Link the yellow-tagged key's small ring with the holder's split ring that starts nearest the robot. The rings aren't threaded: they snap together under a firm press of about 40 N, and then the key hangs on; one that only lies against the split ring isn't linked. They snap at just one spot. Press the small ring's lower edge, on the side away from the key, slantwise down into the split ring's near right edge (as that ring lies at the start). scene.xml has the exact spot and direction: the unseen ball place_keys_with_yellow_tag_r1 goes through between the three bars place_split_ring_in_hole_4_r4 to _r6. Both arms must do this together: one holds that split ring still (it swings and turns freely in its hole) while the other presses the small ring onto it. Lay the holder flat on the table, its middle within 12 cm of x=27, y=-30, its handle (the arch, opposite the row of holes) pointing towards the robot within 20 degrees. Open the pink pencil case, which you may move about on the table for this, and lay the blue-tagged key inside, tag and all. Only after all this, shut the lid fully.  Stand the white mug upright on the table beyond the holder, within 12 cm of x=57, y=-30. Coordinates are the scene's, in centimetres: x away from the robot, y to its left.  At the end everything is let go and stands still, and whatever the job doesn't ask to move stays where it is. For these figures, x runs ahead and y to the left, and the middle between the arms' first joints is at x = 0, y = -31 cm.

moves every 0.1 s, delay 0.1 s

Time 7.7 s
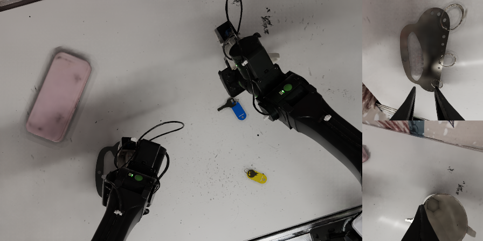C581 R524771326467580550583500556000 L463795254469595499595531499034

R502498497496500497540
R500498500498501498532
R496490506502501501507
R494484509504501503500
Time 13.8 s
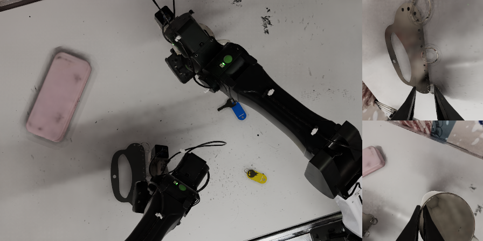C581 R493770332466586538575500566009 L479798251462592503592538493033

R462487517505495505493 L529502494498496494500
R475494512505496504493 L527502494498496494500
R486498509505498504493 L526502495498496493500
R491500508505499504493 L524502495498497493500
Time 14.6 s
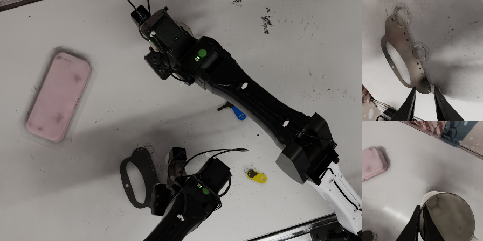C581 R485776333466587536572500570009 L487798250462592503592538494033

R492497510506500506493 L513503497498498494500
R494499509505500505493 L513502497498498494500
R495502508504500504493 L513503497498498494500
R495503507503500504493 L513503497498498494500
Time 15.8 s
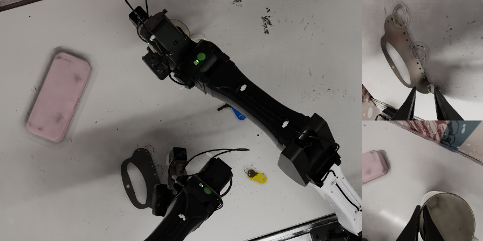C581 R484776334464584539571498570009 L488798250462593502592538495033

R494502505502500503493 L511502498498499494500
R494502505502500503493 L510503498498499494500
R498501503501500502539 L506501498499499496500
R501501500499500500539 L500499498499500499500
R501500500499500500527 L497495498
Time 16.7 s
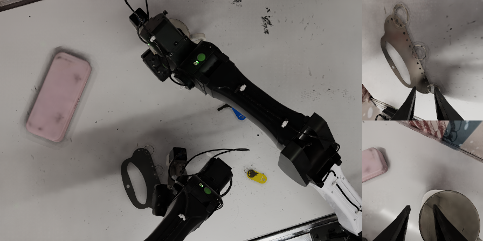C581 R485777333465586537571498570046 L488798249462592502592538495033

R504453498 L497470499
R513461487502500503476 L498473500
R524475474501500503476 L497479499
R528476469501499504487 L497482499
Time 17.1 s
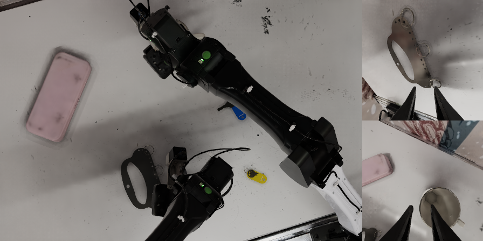C581 R487771331465586537571498570030 L488795250461592501592539495033

R521465474505500511500 L498483500
R517469477507500513500 L498484500
R518479475506500513500 L499486501
R509480484506500512500 L498490501
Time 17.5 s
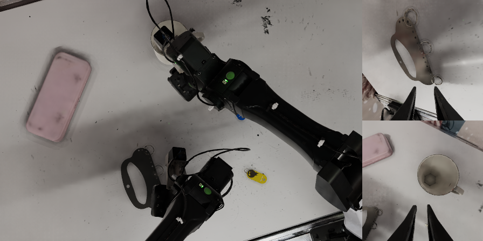C581 R499771319465587534570500571023 L487792249462592501592538495033

R506480485506500513500 L498496500
R507480483507500514500
R515484474506500514500
R508480482505500513500
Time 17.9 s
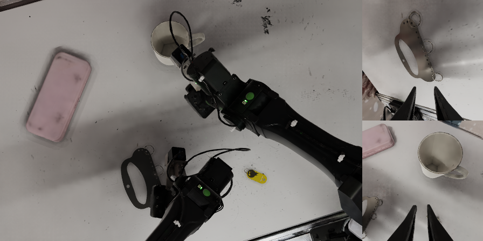C581 R506774311461585534569502572023 L487790249462592502592538495033

R506478484506500513500
R507481483506500514500
R516489474505500512500
R510486480504500511500
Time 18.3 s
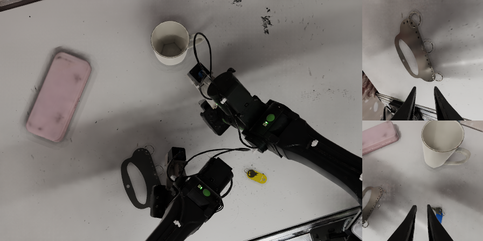C581 R513775303456583535568506573023 L487790249462592502592538495033

R507484483505500512500
R508485482505500513500
R517492474504500512500
R510489481503500511500
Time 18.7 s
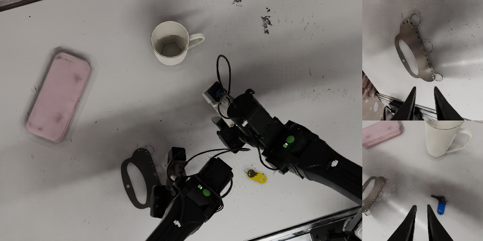C581 R521778292451580535567509573023 L487790249462592502592538495033

R508488482504500512500
R509489481504500512500
R517494473504500512500
R511491481503500510500
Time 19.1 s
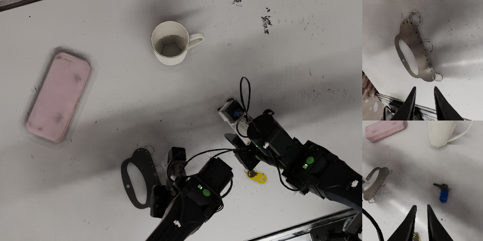C581 R527780285447577535566511574023 L487790249462592502592538495033

R509491482503500511500
R510492480503500511500
R516497474503500511500
R512495480502500509500
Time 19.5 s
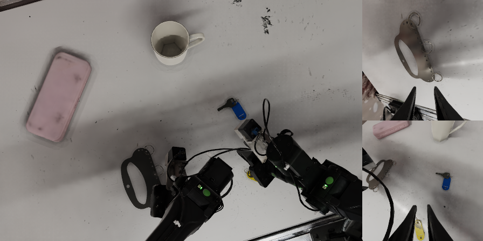C581 R534782277443574535565514575023 L487790249462593502592538495033

R506496486502501508500
R502499489502501507500
R503504488501501505500
R503502492502502505500
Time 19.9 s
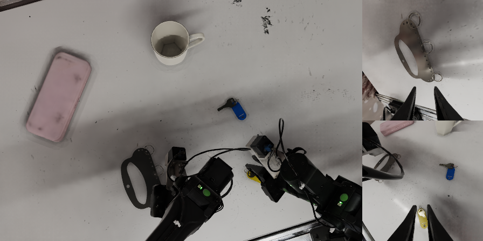C581 R538784270439572534562517576023 L487790249462593502592538495033

R501497497503503506500
R500495499503503506500
R500494500503503505500
R499494501503503505500
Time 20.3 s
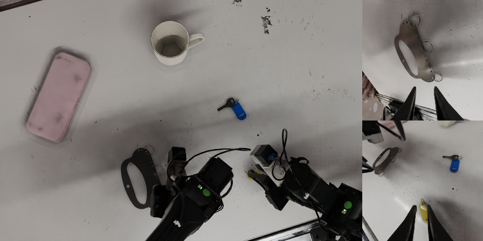C581 R540787266438571533562518577023 L487791249462593502592538495033

R499495501503503505500
R500497500503503505500
R499495502503503504500
R497492504503503504500
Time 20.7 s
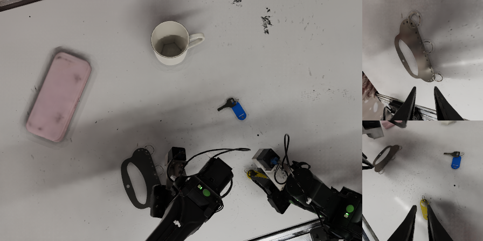C581 R541789264438571533561518577023 L487791249462592502592538495033

R496490506503503505500
R496490506503503504500
R496490506503503504500
R496490506503503504500
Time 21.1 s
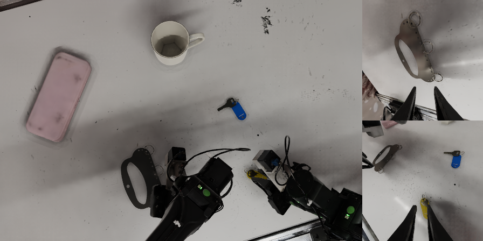C581 R541789264438571534562518577023 L487791249462592502592538495033

R496491505502503504500
R496493504502502503500
R497496503
R498498502
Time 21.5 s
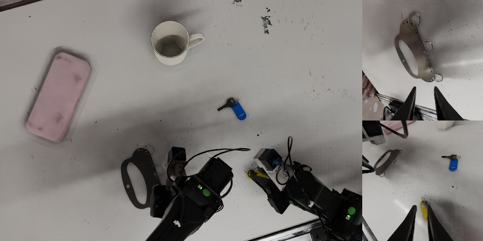C581 R540787265437568537563518575023 L487791249462592502592538495033

hold
hold
hold
hold
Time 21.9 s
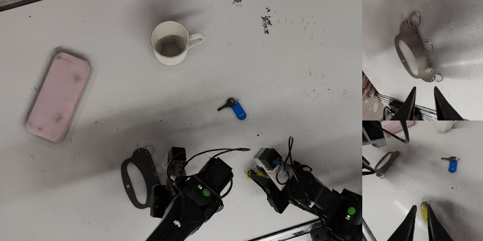C581 R540787265436568537563518575023 L487791249462592502592538495033

hold
hold
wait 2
R498504501 L500504500499500498500
R497508503500499500500 L499508500499499496500
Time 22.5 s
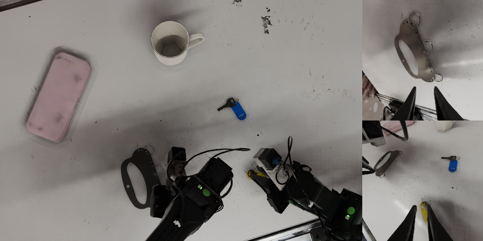C581 R540787265437568537563518575023 L487791249462592502592538495033

R496511503 L499510500499499495500
R496511502500498501500 L500509501498499494500
R498508501 L503505502499499494500
R499506501501497502500 L505504502499499494500
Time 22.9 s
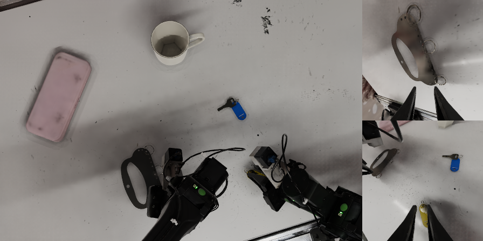C581 R539790267437569537564518575023 L486794249463593501593537494033

R499508499501497501500 L505505500499499495500
R500512498500497500500 L504506500499499495500
R500513497500497500500 L503506500499499495500
R501509497500497500500 L503505500499499496500
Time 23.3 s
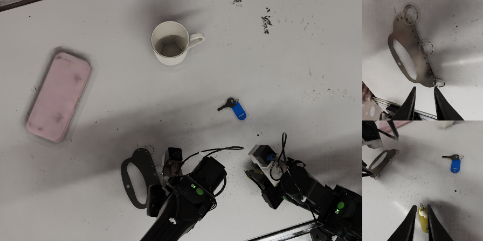C581 R538792267437568537563518575023 L486795249465594501594535494033

R501505497 L504503500499499496500
R501503498 L504501500500499497500
R502504497 L504501500499499497500
R503505496 L503501500499499497500
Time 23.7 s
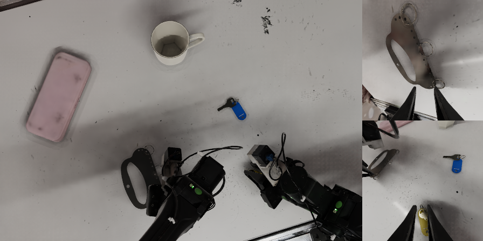C581 R537792267436567537563518576023 L486796249466594501594534494033

R504506496 L503501500499499497500
R503505496 L503500500
R502503497
R501501499
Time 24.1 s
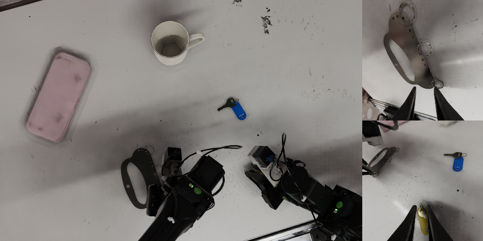C581 R538793267436568536562518576023 L486796249468595500594532494033

hold
hold
hold
hold
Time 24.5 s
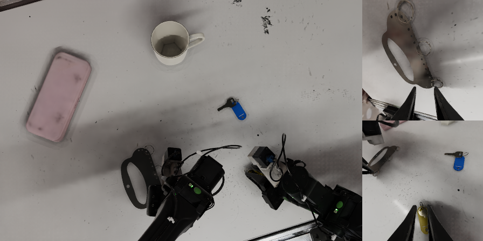C581 R538794267436568535561518577023 L487796249468595499595532495033

hold
R500502500 L500502501
R499504500 L500505501
R499506500 L500508501501499500500
R499508501 L499510499
R498507501 L498512498
R498504502 L497511497
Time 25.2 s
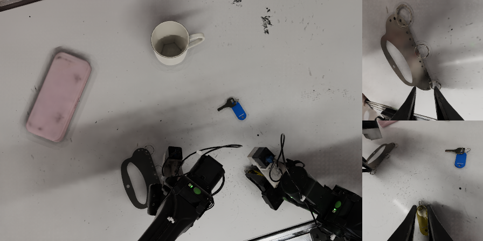C581 R539797266437569535562518577023 L487797250470595501595530495033

R497500502 L497509497
R497498502 L497508497
R498498502 L497508496
L497507496
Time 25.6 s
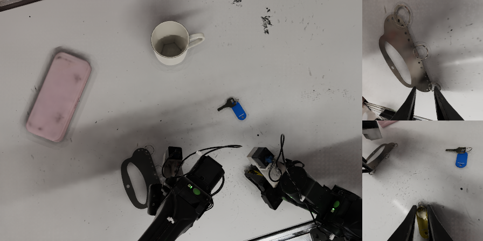C581 R538797266436568535561518577023 L488797250470595502595530495033

L496507496498499502500
L497506496
L498504498
hold
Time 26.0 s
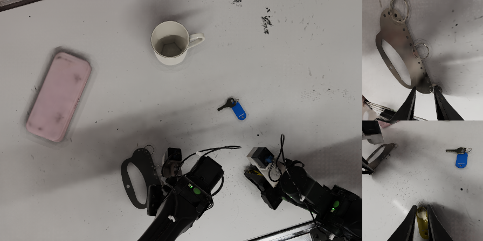C581 R538797267436568535561518577023 L487799249469595500595531495033

hold
hold
R499500500
R499501501
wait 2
R499498501500500501478
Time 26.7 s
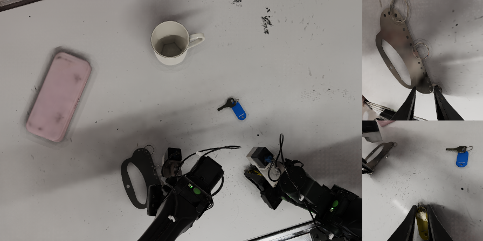C581 R538797267436568535561518577023 L487799249469595500595531495033

R499498501500500501478
R499499500500500500492
hold
hold
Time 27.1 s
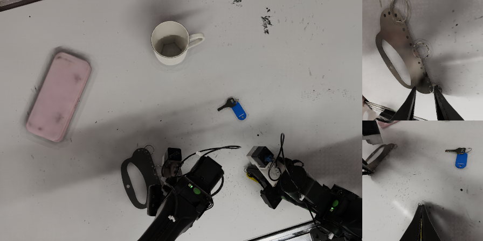C581 R538797267435568536562518577003 L487799249469595500595531495033

hold
hold
hold
hold
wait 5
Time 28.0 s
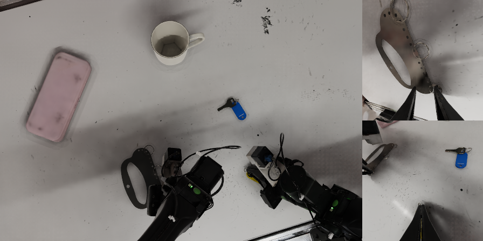C581 R538797267436568535562518577003 L487799249469595500595531495033

R501487500 L504501499
R502474501 L509501498
R504462503 L512501499500502501500
R507463504 L513501500500504501500
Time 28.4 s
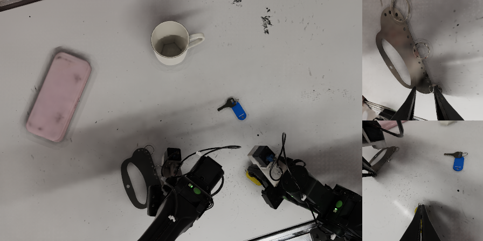C581 R538791267435566536561519577003 L487799249469595500595531496033

R512475502497499496499 L514501500500506500500
R513489498496498494499 L515501500500506498500
R509499496496497495499 L517501501499513497500
R504502495498497497499 L519501502499520497500
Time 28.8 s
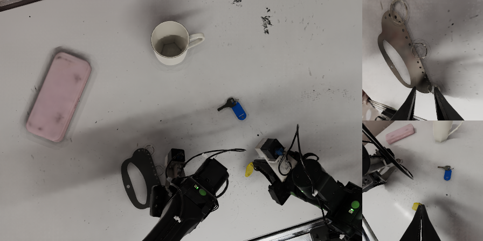C581 R540781269436567537563519576003 L488799249466594502594535492033

R500501497 L521501503499527497500
R497497499 L521501504499530497500
R496495500 L521501504500532497500
R496495501 L521501504500532496500
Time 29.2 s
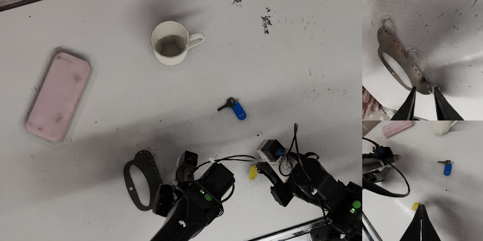C581 R541783268437570535563518575003 L490799249464593508588537470033

R496495501 L524501503500532494500
R496495501 L526502502499532493500
R496495502 L525502502499525493500
R497495502 L526502501499525493500
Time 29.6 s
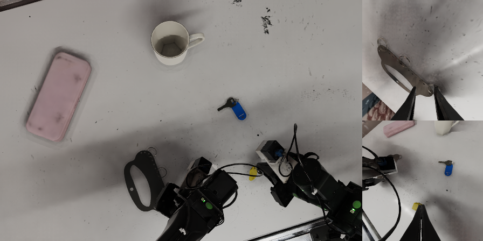C581 R541782268437569535562518577003 L491798250466592516576538447033

R497496502 L527502500499525492500
R498497502 L527502500499522492500
R499497502 L526502499499516491500
R499498501 L523502499499511491500
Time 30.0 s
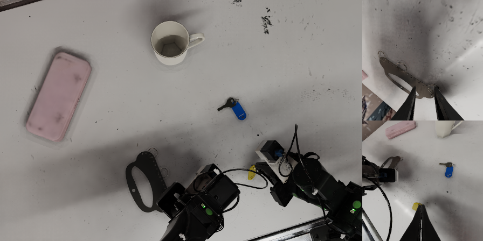C581 R541782268436568535561518577003 L493798250468592520566537435033

L521502499499507491500
L521502499500505491500
L521502498500504491500
L521502498500504491500
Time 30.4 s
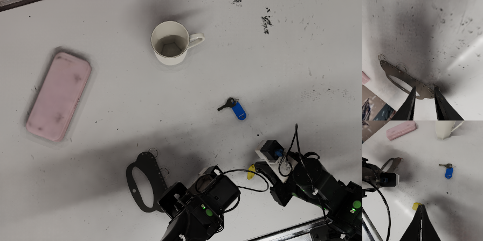C581 R540781269435568535561518577002 L493798250468593521563537432033

L521502498500504491500
L520502498500504491500
L510501500500502495500
L502500501500500499500
L501500501500500500500
L500496502
L499492502
L500482503
L500472503
L502472503
L505475505503501497500
L505481504503501497500
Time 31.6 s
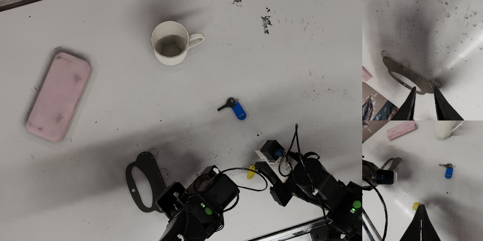C581 R540781269435568535561518577002 L492796250467592519564537432033

L505485504502501497500
L506486504502502497500
L506486505503502497500
L506488505503501497500
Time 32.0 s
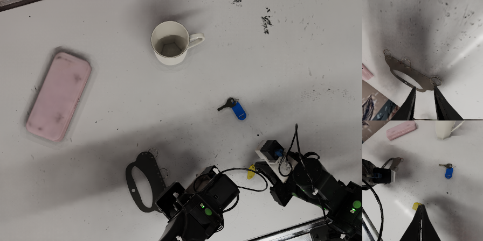C581 R540781269435568535561518577002 L492794250467592519563537432033

L505491504502501497500
L503496502
hold
hold
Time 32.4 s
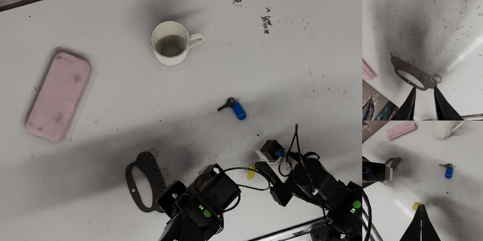C581 R540781269435568535561518577002 L493791251470593522564537432033

hold
hold
R493501493495494501499 L501502500501504493500
R485501486490488503499 L502502499502508486500
R477501480486482505499 L501503498503511481500
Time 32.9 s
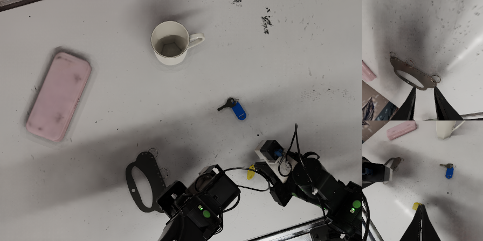C581 R539781268435568533560520578002 L493791251472594522563535431033

R474500476485478507499 L503504499504513478500
R472498473485476509499 L508506502504515476500
R470493472486476511499 L511507503504516475500
R470492473486476512499 L513506504505516476500
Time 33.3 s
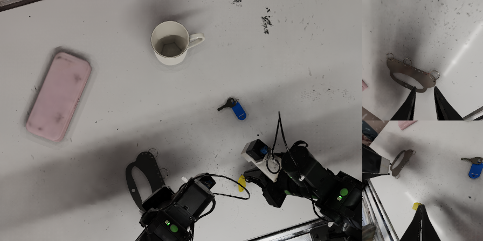C581 R533784262430570510546534582002 L491791249494597525563523426033

R474492475487478511499 L515504504505515477500
R479493478489481510499 L515502504505514480500
R486493483493486508499 L515501504506514479500
R492493488496490506499 L514501503506515477500
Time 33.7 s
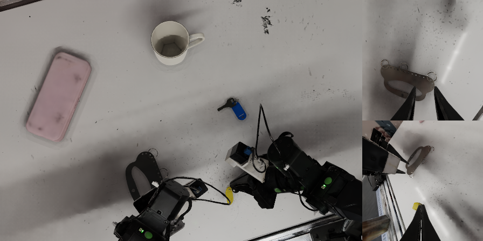C581 R525783257425565488528548583002 L491792248518595527557513419033

R496495491498493505499 L513501502506516475500
R498497493499495504499 L514500502507517473500
R499498494499496503499 L516498502508518472500
R500500494499496502499 L517496501508519471500
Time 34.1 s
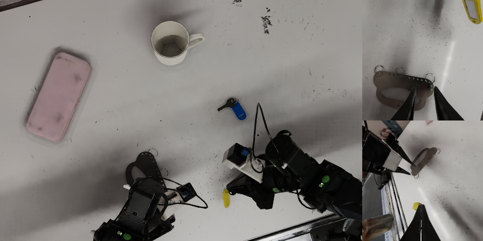C581 R524781256423562485524550583002 L491794248540588526551502414033

R501501495499497501499 L518494501509520471500
R501502496 L517494500509520470500
R502502497 L516497497508521471500
R502503498 L515497496508521471500
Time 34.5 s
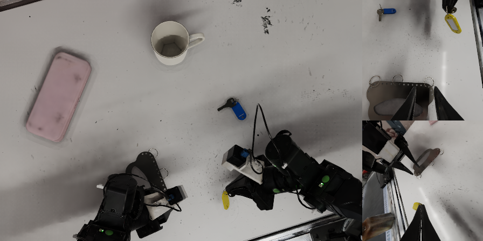C581 R524781255423561483521550584002 L492794249560576524541496409033

R502503499 L515497496508517476500
R502503499 L513499495507513482500
R502503499 L512500494507509487500
R502503499 L509504494505507490500
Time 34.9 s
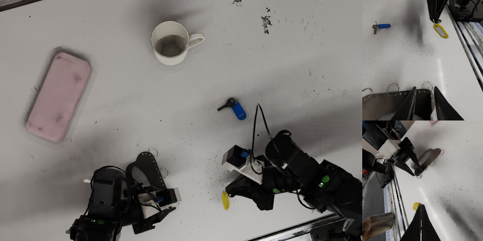C581 R524781255423561483521550584002 L494795249575563519529494405033

R502503499 L506506494503505492500
L505504496502504493500
L504502496502503494500
L504500495501503495500
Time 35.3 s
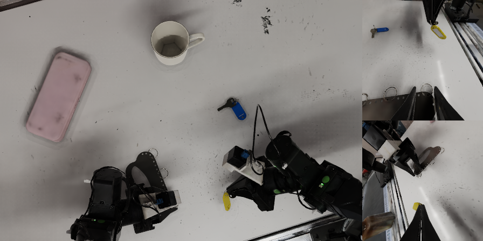C581 R525782254423561482521551584002 L494796249578560518526495404033

L504501494500503495500
L504502493500503495500
L504502493499502495500
L503502494499502496500
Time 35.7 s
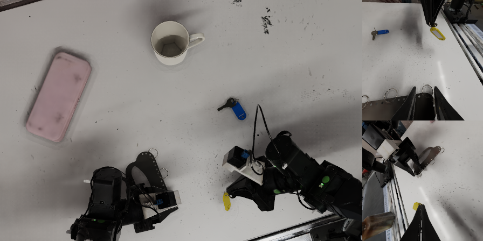C581 R525782254423561482521551584002 L495796248579558518525496403033

L502500497
hold
hold
hold
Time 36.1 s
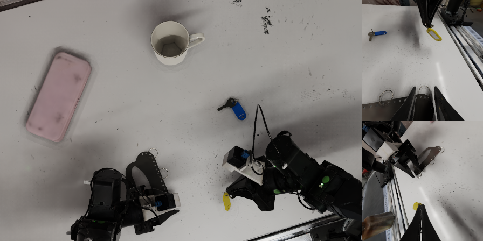C581 R525782254423561482521551584002 L495796247581556516523495403033

hold
hold
L499504500
L499507500
L499510501500499502500
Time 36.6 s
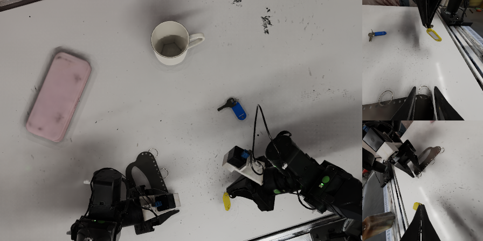C581 R525782254423561482521551584002 L495797247581556516523494403033

L500507501
L499506501
L498508500
L498509499
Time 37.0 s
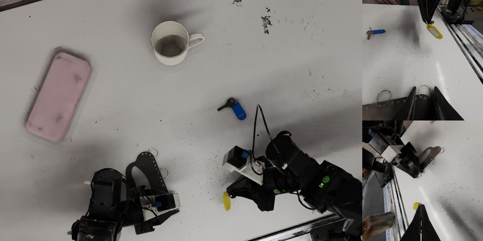C581 R525782254423561482521551584002 L496798247582555517523495403033

L498508499
L497508498498499503500
L496507497497499503500
L496507497497498503500
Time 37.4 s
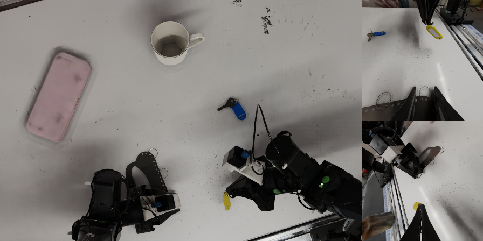C581 R525782254423561483521551584002 L496798248582554517522497403033

L496507497497498503500
L496507497497498503500
L497507497497498503500
L497507497497498503500
L497507497497498503500
L497507498497499503500
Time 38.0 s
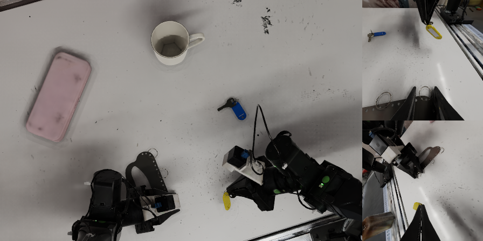C581 R525782254423561483521550584002 L496798248582554517522497403033

L497506498497499503466
L497506497497499503466
L498506497497499503476
L498506497497499503483
